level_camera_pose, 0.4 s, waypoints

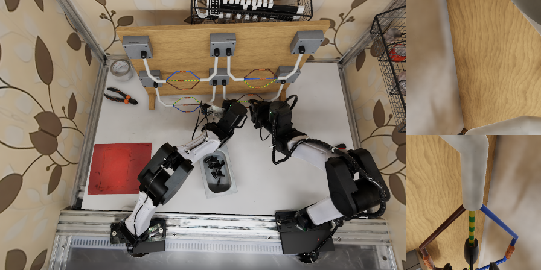R 190 791 392, -35 49 80, 2 85 -52, 27. L 118 802 407, 25 50 83, -1 -86 52, 10. Camera 886, -1 95 32, 100 1 0
R547698348465549580502585448027 L530700352525550583499414552010

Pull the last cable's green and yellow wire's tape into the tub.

R547698348464549579502585448027 L530700352525550583499414552000
